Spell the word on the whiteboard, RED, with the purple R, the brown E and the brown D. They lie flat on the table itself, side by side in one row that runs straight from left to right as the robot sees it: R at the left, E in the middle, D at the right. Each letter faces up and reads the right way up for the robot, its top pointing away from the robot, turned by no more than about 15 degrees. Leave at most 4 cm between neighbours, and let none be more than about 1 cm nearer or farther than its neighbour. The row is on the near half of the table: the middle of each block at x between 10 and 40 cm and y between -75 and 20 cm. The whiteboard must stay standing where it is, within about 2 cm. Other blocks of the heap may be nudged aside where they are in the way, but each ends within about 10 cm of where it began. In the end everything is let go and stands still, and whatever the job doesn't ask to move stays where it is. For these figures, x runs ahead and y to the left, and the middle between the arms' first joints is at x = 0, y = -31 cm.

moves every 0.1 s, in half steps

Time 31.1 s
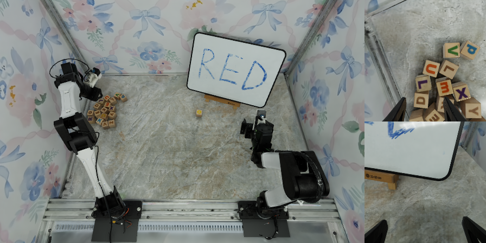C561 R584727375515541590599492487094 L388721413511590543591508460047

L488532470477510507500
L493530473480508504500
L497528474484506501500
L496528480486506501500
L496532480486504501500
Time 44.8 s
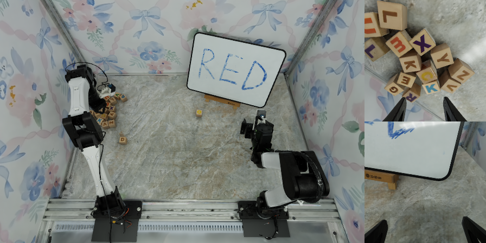C561 R584727375515541590599492487094 L393725392495600501573504432047

L446498527514462520500
L447500533516462519500
L451502532516466517500
L456506527513464516500
L461510522511462512500
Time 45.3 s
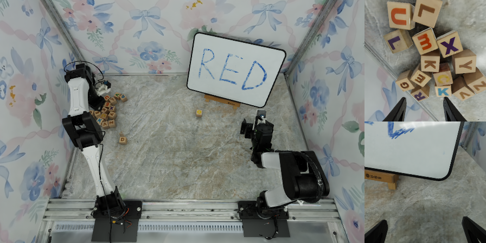C561 R584727375515541590599492487094 L389725395488599505584513447047

L465508517508466511500
L470512514506470509500
L473512509505472507500
L475512507505472505500
L477516507503472506500
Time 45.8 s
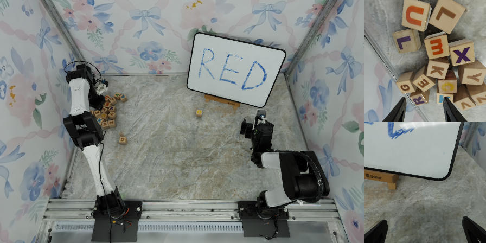C561 R584727375515541590599492487094 L388728397486599505590515459047

L476516505507440503500
L476512505513408502500
L476502503518384501500
L478494500522370500500
L478494500522364500500
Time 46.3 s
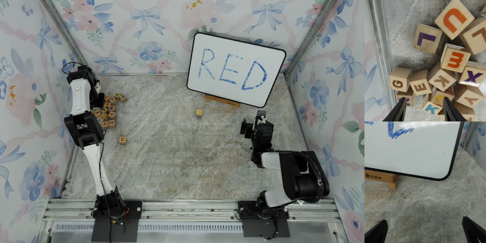C561 R584727375515541590599492487094 L388730397487599504598513512047

L478494500522360500500
L478494500524358499500
L478494500524356499500
L478494500524356499500
L478494500524356499500
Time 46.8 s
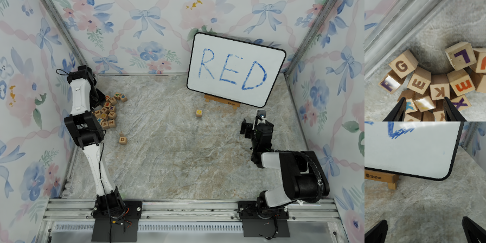C561 R584727375515541590599492487094 L388730397487599504559505581047

L478494500524358499500
L478494500522358500500
L479494498522358498500
L479492498522356498500
L479494496516394501500
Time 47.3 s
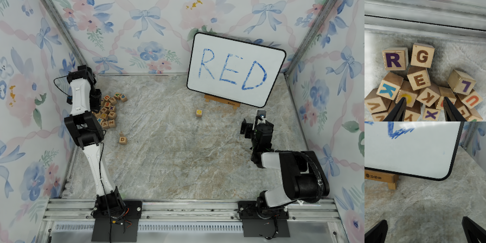C561 R584727374515541590599492487094 L388730398487599505483493598047

L479494496511432502500
L479496496505462503500
L481496496503478506500
L481496496501486506500
L481496496501490506500
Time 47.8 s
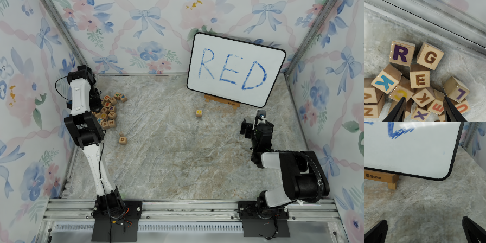C561 R584727375515541590599492487094 L387730398486599505463490592047

L483496495499494506500
L485496497499496506500
L489496498
L494496499
L498496500
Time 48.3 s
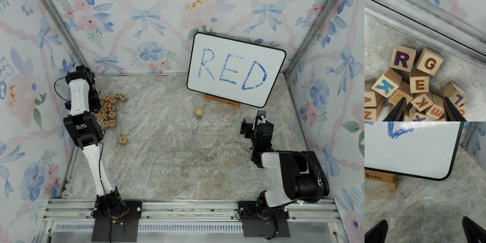C561 R584727375515541590599492487094 L385730397484599504461490591047

hold
hold
hold
hold
hold
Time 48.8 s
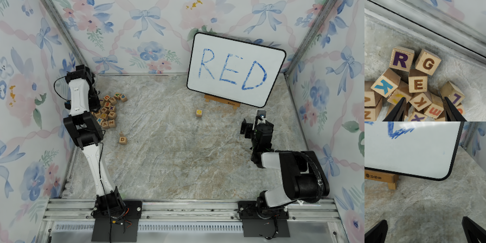C561 R584727374515541590599492487094 L385729397483598505461489591047

hold
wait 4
L498508498498502498500
L493516495495502497500
L493530493493502497500
L492542491491502496500
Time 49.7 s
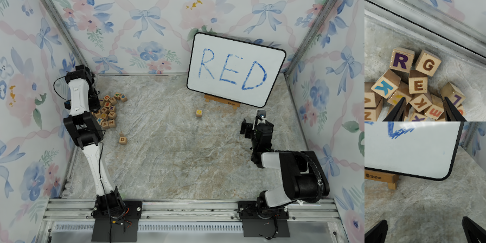C561 R584727375515541590599492487094 L384730397483599504461490591047

L492540491491502496500
L497542493491502496500
L497540494493502495500
L499534496493502495500
L499526496
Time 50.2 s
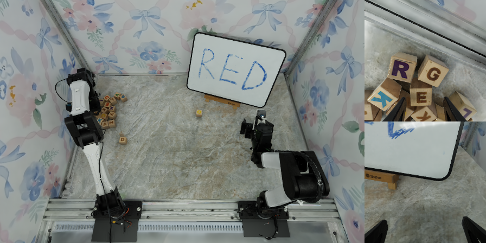C561 R584727375515541590599492487094 L384735396485599500461494592047

L498528498
L497524496
L500526498497500496500
L499530496
L499532496495500497500
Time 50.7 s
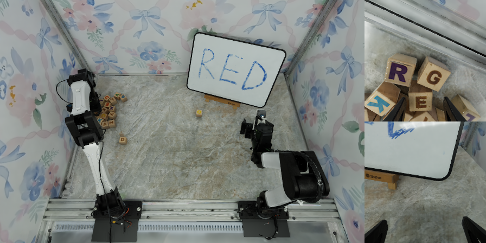C561 R584727374515541590599492487094 L384737396485599499461495592047

L499530496
L500524498
L500518498
L498512498
L498512500
L498512500
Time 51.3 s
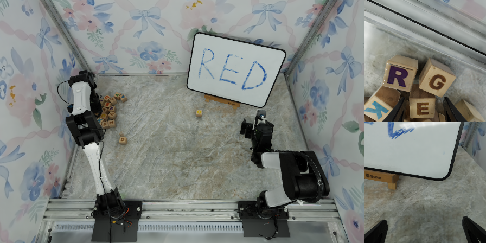C561 R584727375515541590599492487094 L384739396486599498461497592047

L498510500
L500508500
L500504500
hold
hold
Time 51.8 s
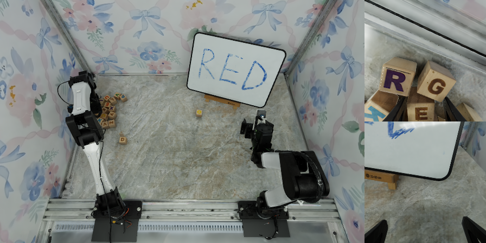C561 R584727375515541590599492487094 L383740396486599498461496592047

hold
hold
hold
hold
hold
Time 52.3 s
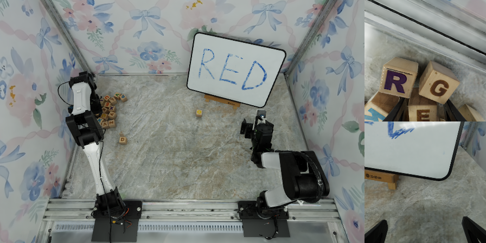C561 R584727375515541590599492487094 L384741396486599497461497592047

L500496500
L500496502
L500496502500500500460
L498494502500500500460
L498492502502500500471
L500492500502500500471
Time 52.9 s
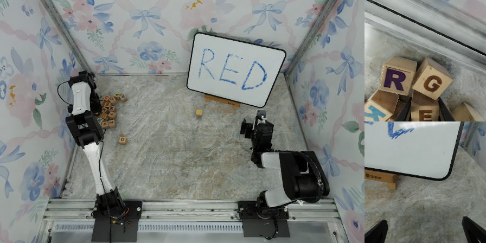C561 R584727375515541590599492487094 L384740396486599498461497592029

L500478498502500502471
L500462498505500503490
L500434500511500504490
L498406500516500507490
L505402493511512504490
